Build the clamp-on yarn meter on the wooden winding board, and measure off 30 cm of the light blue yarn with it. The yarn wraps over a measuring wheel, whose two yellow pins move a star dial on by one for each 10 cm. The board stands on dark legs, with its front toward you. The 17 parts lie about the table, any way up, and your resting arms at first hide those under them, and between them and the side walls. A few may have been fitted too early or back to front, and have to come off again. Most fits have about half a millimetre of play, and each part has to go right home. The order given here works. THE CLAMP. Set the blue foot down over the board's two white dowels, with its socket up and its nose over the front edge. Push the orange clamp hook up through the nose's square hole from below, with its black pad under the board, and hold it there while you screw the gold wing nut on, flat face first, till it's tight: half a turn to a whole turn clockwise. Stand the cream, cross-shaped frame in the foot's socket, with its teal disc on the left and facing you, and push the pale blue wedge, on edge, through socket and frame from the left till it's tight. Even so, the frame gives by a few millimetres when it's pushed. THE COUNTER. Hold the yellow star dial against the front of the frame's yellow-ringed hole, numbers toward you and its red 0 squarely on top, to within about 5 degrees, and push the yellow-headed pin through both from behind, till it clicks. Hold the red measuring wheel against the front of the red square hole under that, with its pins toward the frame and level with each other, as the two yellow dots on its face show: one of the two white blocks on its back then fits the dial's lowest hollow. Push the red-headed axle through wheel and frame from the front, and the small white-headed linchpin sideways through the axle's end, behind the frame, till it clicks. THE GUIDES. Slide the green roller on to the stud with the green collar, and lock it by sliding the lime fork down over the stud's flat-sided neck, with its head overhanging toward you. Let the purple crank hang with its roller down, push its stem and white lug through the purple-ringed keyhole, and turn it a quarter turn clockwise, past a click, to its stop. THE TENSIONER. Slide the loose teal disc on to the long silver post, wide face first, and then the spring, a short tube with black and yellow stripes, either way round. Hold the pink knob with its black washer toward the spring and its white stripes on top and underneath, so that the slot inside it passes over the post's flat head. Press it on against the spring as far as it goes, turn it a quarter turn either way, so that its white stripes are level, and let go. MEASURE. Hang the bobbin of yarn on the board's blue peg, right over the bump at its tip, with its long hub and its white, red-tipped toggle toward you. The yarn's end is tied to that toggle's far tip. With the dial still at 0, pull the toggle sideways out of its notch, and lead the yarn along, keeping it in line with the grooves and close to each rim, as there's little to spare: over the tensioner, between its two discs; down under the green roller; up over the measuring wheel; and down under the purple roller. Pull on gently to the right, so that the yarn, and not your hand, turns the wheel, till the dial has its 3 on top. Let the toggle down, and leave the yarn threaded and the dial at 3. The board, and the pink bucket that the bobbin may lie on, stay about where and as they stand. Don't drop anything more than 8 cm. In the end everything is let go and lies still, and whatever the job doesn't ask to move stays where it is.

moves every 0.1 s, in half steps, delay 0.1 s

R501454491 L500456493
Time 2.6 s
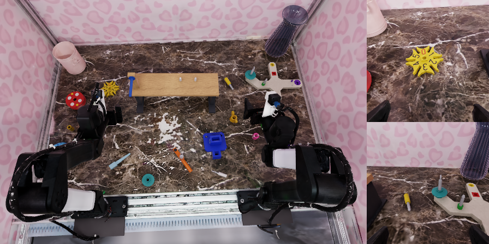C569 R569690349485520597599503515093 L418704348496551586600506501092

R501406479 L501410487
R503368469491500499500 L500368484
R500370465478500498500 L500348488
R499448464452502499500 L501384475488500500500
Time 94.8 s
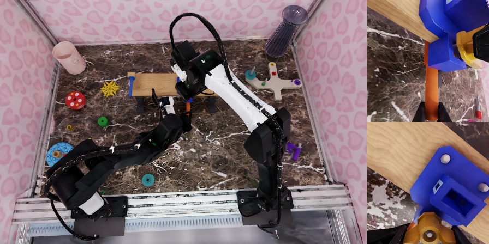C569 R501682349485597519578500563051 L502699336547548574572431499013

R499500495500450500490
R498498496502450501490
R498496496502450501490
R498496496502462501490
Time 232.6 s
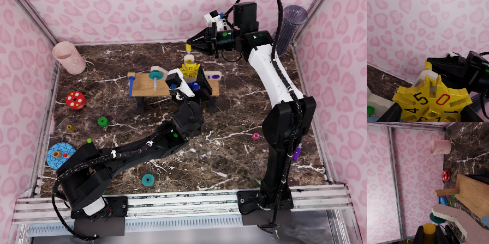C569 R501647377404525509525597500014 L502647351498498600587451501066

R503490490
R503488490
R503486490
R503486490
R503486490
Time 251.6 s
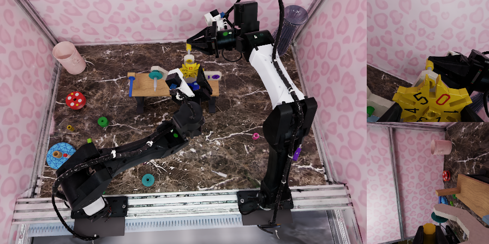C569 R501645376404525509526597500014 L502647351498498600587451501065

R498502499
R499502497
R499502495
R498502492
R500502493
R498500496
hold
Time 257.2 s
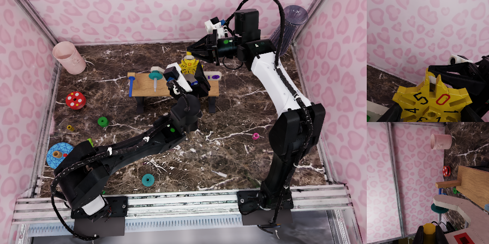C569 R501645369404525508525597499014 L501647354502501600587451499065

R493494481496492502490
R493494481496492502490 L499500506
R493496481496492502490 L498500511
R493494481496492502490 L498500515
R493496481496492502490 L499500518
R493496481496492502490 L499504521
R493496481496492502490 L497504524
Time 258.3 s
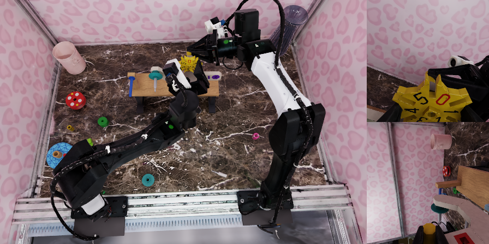C569 R501645369404525508525597499014 L501646357504502600588452497065

R493496481496492502490 L495502516502494497490
R493496481496492502490 L498502515502494497490
R493496481496492502490 L496502514
R493496481496492502490 L498502508
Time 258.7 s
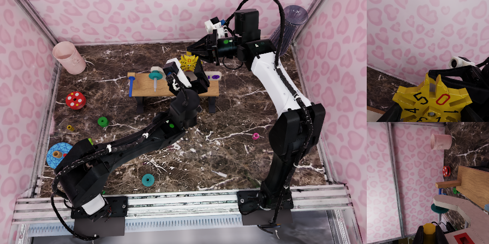C569 R501645369404526509526597499014 L501647358503502600587451499065

R493496481496492502490 L498502503
R494496480496492502490 L498502503
R494496480495492504490
R494496480493492503490
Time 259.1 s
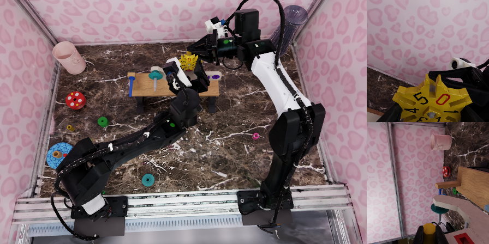C569 R501645369404526509526597500014 L500647358502501600587451499065

R485490463491484504490 L488502509501496498490
R479486450487480506490 L482502515501492498490
R477484449487478506490 L479502515501492498490
R477484449487478506490 L480502514500492500490
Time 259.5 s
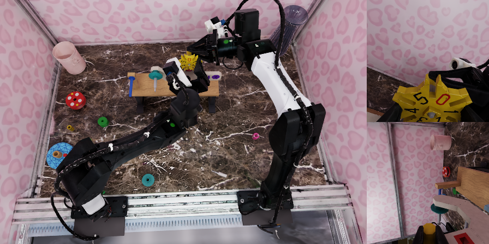C569 R501645369404526509526597499014 L501647358502501600587451499065

R477484449488478509490 L480502514500492500490
R477484449488478509490 L480502514500492500490
R477484449488478509490 L480504514500492500490
R482488461490482508490 L484502511500494500490
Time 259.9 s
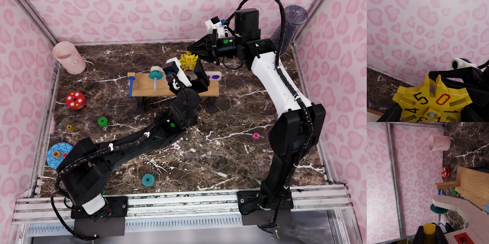C569 R501645369404527510527596500014 L501647358502501600587450499065

R485490467493484507490 L489502507
R486492473494486506490 L491502506500496500490
R489492479495488504490 L493502503
R491494485498490503490 L496502502
R492494490499492502490 L497502501500498500490
R493496496501494503490 L499502497
R494498499502496501490 L502502497
R495498497
R495498497
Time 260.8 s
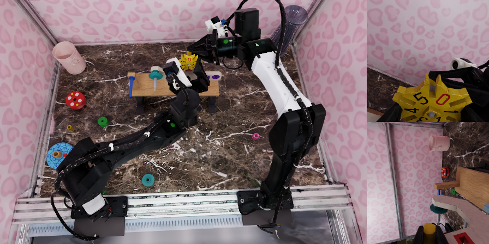C569 R501645369404527510527596500014 L501647358501501600587450499065

R495498497
R495498497
R495498497
R495498497
R495498497
R495498497
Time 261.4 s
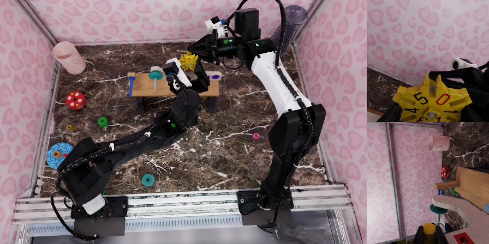C569 R501645369404527510527596500014 L500647358501501600587450500065

R498500503500498500514
R499502509500500500511
R511498513500500500508
R526504530504506498500
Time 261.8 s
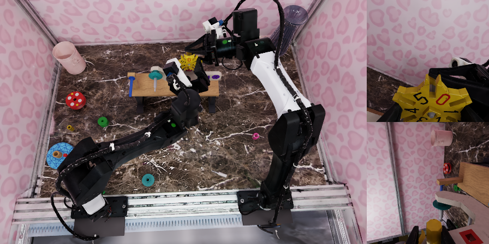C569 R500644367404526506526596498025 L500647358500501600587450500065

R535500535505508499500
R532500536507508500500
R531500538507506500500
R531498538509506501500
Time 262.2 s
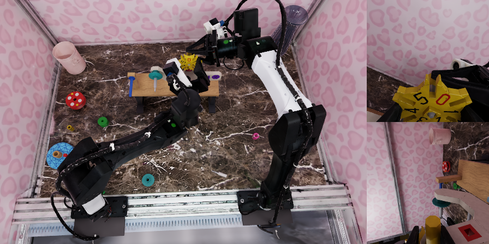C569 R501644366404528505527596497025 L500647358500501600587450500065

R533498541509506501500
R539496543512506500500
R538496545512508500500
R534498544513508501500 L500500500500502500520
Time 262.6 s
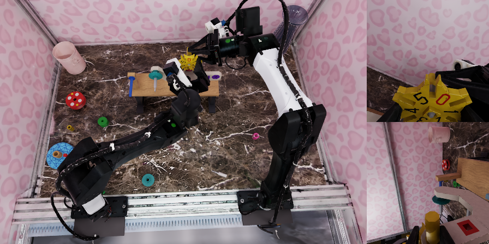C569 R503643366404528503528596495025 L500647358500501600587450500065

R530500544513508501500 L500500500500502500520
R523508542513510498500 L500500500500502500515
R522518544510512495500
R523524547509514494500
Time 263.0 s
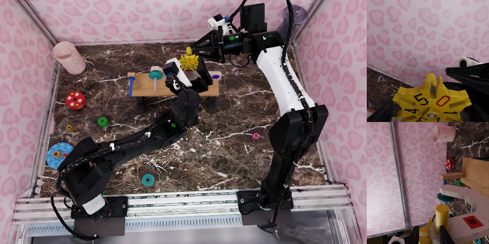C569 R504640366403524502524597498024 L500646358500500600586450500084

R523524547509514494500
R519526542509512494500
R513526536504510493500
R504524524500506496500
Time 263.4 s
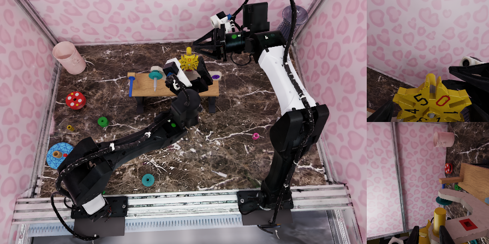C569 R507641370404525507526597501024 L500646358500500600586450500084

R500516512
R501504503
hold
hold
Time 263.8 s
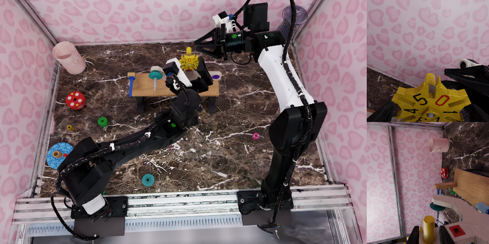C569 R507643372404527509527596500024 L501646358501500600586450499084

hold
hold
hold
hold
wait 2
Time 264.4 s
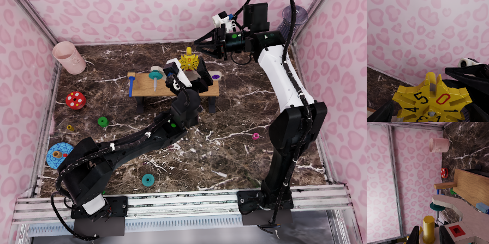C569 R507643372404527509527596500024 L500647358501501600587450499084

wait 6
R529494499500500500506 L499500478
R558488498500500500506 L500502458
R574484498 L501498444
R586490496501500498500 L487482441495500497508
R583506490497498493500 L467468442488498497508
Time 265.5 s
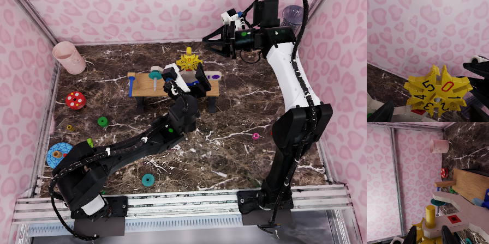C569 R518639373404527512527596502030 L500647352503502600587451499088

R573518484493496493500 L451464449483496497505
R563540470489500487524 L439464458477496500500
R555554456486502480524 L436482466469498505500
R552562450488504474512 L436492470464500509500
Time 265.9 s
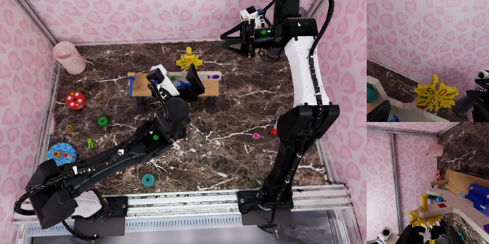C569 R530643372406531513531595498053 L490638344502509600585448503092

R539538456496504476500 L453494481470500507500
R540526450501504472500 L445496483468500506500
R541528448503506469500 L439502484464502506500
R549540446500508465500 L424500482458502507500
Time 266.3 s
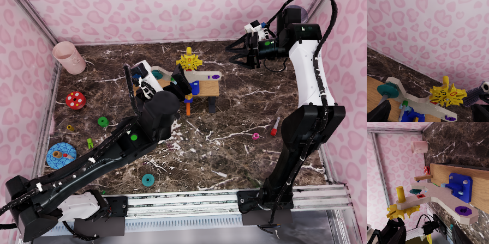C569 R536651365411544513543590492053 L479634341502526597586450512092

R541534459501508472500 L445498483469500505500
R541536464501508472500 L446516486469502505500
R545542462500508469500 L442540491465504507500
R553550455499510464500 L426548499461502507500
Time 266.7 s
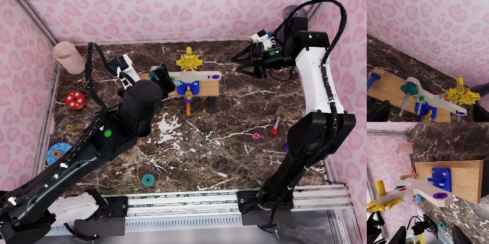C569 R541657360417553515552585488053 L469634339501538592587453518092

R541534467502508471500 L447528498471502501500
R542532469503506472500 L459528498475504499500
R543538468503506469500 L460540504475506499500
R551550459499508467500 L446552512472504499500
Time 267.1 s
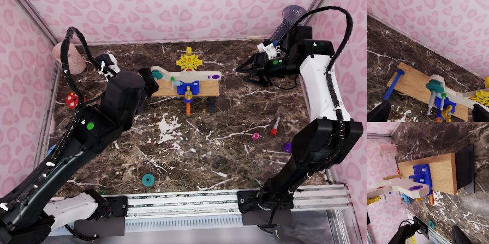C569 R547663355425564517562577485053 L459640340500552586586457526092

R544538466499508471500 L459544510478504501500
R546536467500508469500 L463552508477508503500
R549540466501508468500 L462558509476510504500
R554550458499510464500 L445564513474508505500
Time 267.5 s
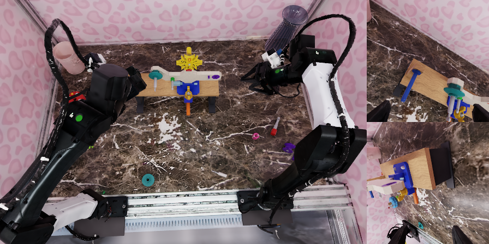C569 R553669350434573518570568480053 L449647342500561579585459532092

R547538465500508469500 L460550511478508505500
R548536468500508469500 L465554511476510504500
R549540466501508468500 L463564515474510505500
R556550459499510464500 L447576522469508505500
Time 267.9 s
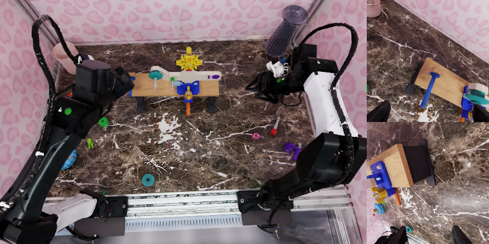C569 R559676345445581520577559476053 L440652343500568573585461536092

R547540465499508471500 L462568517474508505500
R549538469500508469500 L463568515474510505500
R552542468499508467500 L460566516472510504500
R557550460497510463500 L444574520469508505500
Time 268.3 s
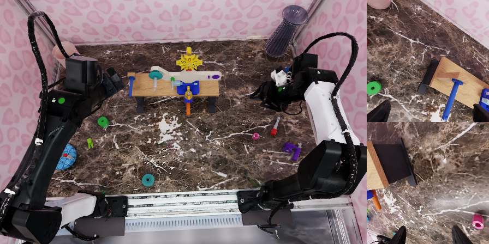C569 R566683339458589520584546470053 L430662345500578562585467541092

R549538466497508470500 L457562516475506503500
R552538468498508468500 L461552518477508503500
R556540466499510467500 L457544521480510502500
R560550459497510463500 L442552526475508503500
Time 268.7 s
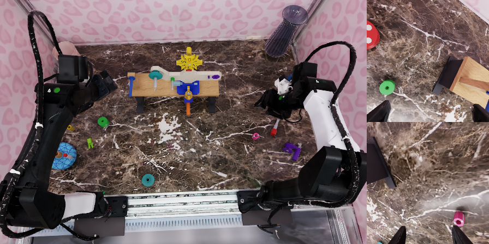C569 R571689335469593519587536467053 L423670346500585553585472545092

R550538467497508470500 L454548521479508504500
R552536468498508468500 L458550519477508503500
R555540468497510466500 L454552519477510503500
R561546458497512463500 L439558524475508503500
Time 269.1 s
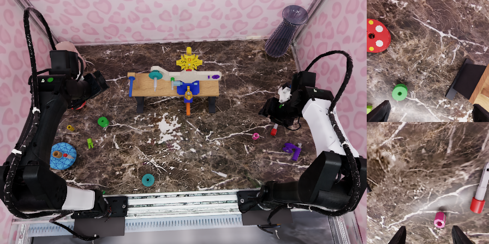C569 R577696330481597518590524463053 L414677348500590543585477547092

R551536466497510470500 L452552518477508503500
R555536468498510468500 L454554514476508502500
R558538467497510466500 L451554515476508502500
R562546460497512463500 L438560521473506502500
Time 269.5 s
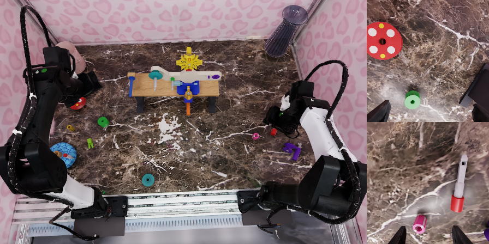C569 R583702325494598516590513459053 L405684351500594534586483549092

R553534467498510468500 L451556512476506502500
R539516482500508477500 L453558509473508502500
R526502495503506483500 L449558507471508501500
R518498497503504488500 L438562514471506501500
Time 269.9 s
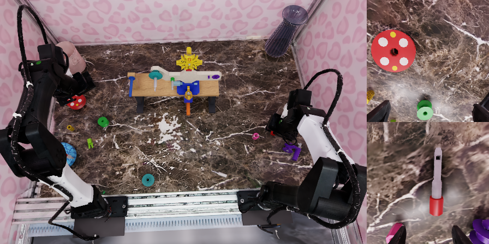C569 R588707321503599515590504456053 L397691353500597524586488550092

R514498492499504490500 L447560505471506501500
R512500488498502492500 L457558497472506499500
R512500488498502492500 L465550495476506502500
R509500489499502495500 L466546498477506503500
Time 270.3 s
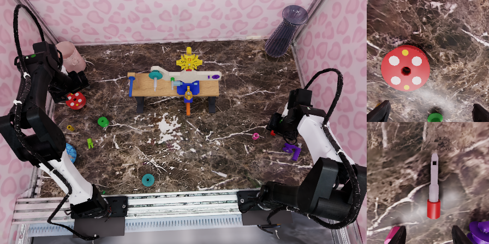C569 R589706321506599516590501456053 L388698356501599515586492550092

R505502491 L466544494477504503500
R503502495 L471542494477504503500
R502502497 L476538490480504502500
L480536490483504501500
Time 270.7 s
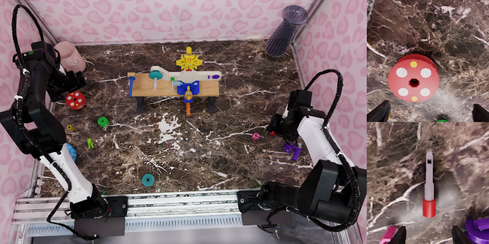C569 R590706321508598516589500455053 L385701357501599510586494551092

L480536490483504501500
L479534492483504501500
L478536494483504501500
L485534491483502501500
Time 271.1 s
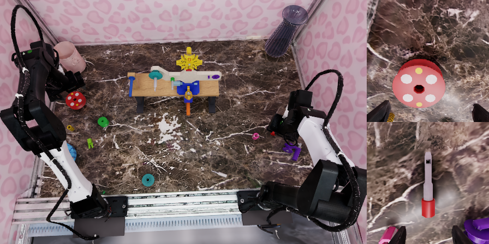C569 R590706321508598516589500455053 L382703358501600507586496550092

L489530487485502502500
L494528487487502502500
L496526488487504502500
L496526488487504502500
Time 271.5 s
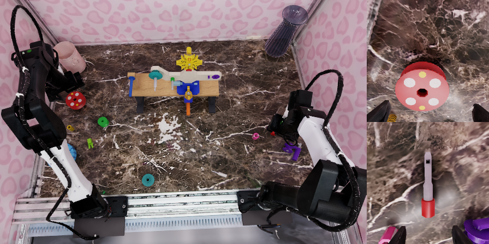C569 R590706321508598516589500455053 L382703358501600506586497550092

L495526490487502502500
L496522491490502501500
L497514493495502501500
L499504497
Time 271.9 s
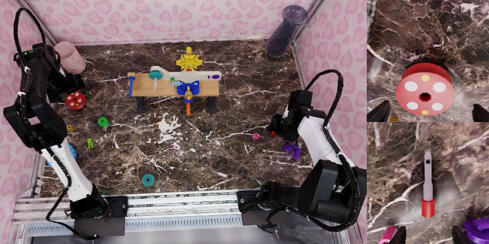C569 R590706321508598516589500455053 L381706356500600501587499550092

hold
hold
hold
R501516503501500498500 L500516496
R501530505504502498500 L497528493
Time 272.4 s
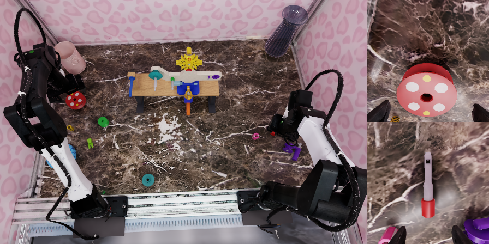C569 R590707320508599515589500455053 L381707356500600501587500549092

R502534508 L497532493
R505530515507502497500 L493524500
R506526520507502497500 L491518506506498501500
R506524518507500497500 L491516506506498501500
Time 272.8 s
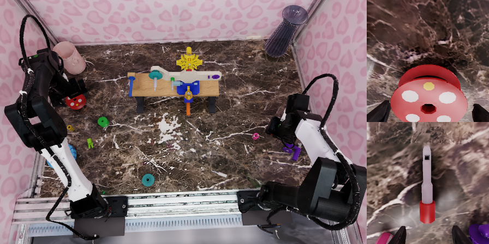C569 R590712320508598516589500455053 L381713354501600498587500549092

R506522518 L493514507506498501500
R505522515 L494516506
R505516515 L495510504
R504518512 L495512504
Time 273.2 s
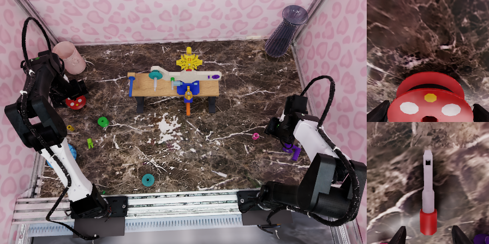C569 R590714321508598518589501455053 L381715354500600499587500549092

R504518512 L495514504
R503516511 L495512504
R504512509 L496508502
R504508509 L496506502
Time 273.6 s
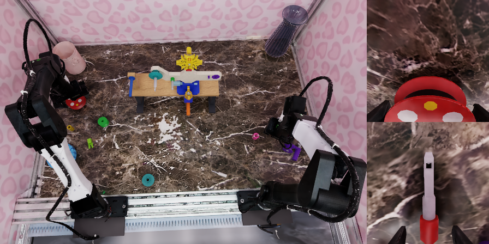C569 R590716321508598518589501455053 L381716355500600500587500549092

R503508507 L497506501
R504508505 L497506501
R502508504 L497506501
R502506504 L497504501
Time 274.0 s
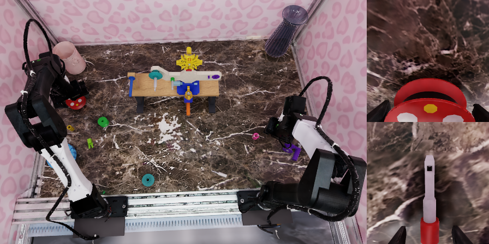C569 R590716322509598518589501455053 L380716355500600500587500549092

R503502502
R502500501
hold
R502500501498502499460 L503500499500500500470
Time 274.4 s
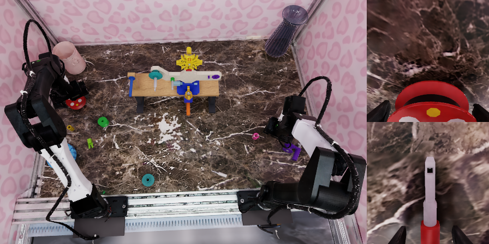C569 R590717322509598518589501455053 L380717355500600501587500550092

R500500500498502499460 L503500499500500500471
R500500500498500499474 L503498499500500500484
R502498501500500500490 L503498499500500500488
R502498501500502500490 L503498499500500500488
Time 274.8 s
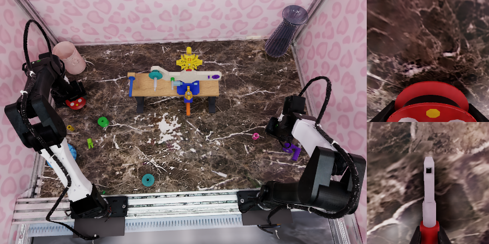C569 R590717322509598518589500455018 L380717355500600501587500550075

R500498500500500500491 L503498499500500500488
hold
hold
hold
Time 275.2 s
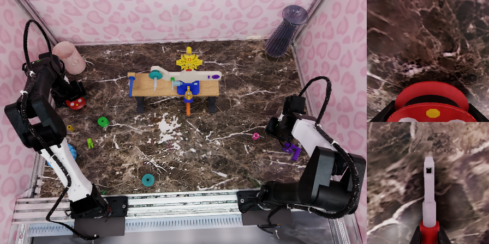C569 R591717322509598518589500454018 L380717355500600501587500550075

hold
R495466504 L507468497503500499490
R490434505 L512436496504498498490
R472418523503504499490 L534422483510494495490
R451418534504506500490 L553410478518490490490
R438430532502506501490 L567408475526486488490
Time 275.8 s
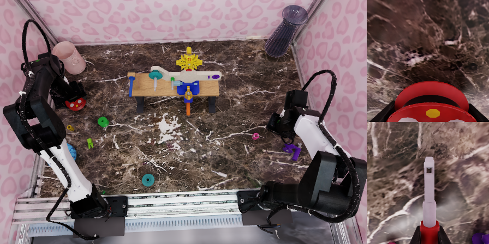C569 R587707326510598519589500454018 L383712350502600500586498552075

R452454518497508501490 L557426495527488491490
R449470504496512500490 L560438501528486489490
R438480498495514501490 L563444501529484487490
R422480497496514500490 L570440493533482485490
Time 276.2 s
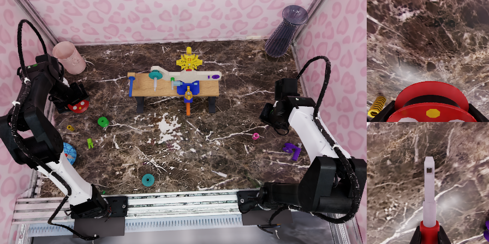C569 R578701329510598518588500453018 L392705345507599509582489556075

R441480501499514502490 L556440501529486487490
R445494490500516500490 L556434508531486488490
R443506475500518500490 L559436508533484488490
R430516465499516497490 L571438492533482485490
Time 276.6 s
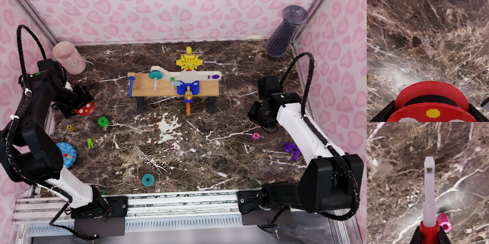C569 R567699329510598518586500449018 L401699340511598519577479560075

R441518466498514499490 L559440499529486487490
R447518463500516500490 L558436505530484485490
R446520465501518498490 L560438506531484484490
R434524458501516498490 L571438492532482482490
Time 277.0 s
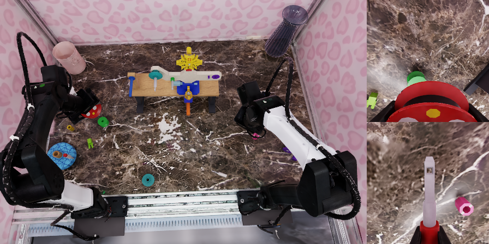C569 R554702323510598516584500446018 L413692334516594530571468563075

R445518467501514498490 L558440498528486484490
R449522469501518498490 L557436502530484485490
R446524469501518498490 L561438504531484484490
R434528462501516498490 L573438495532482482490
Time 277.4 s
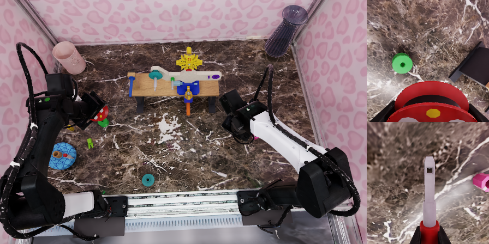C569 R543705318511598515582500442018 L423687330519590540564458564075

R448522470501514498490 L558442500528484484490
R468528480503516499490 L559440508531482484490
R480534488504514498490 L562444510534478483490
R480540490504510498490 L577442505535478481490
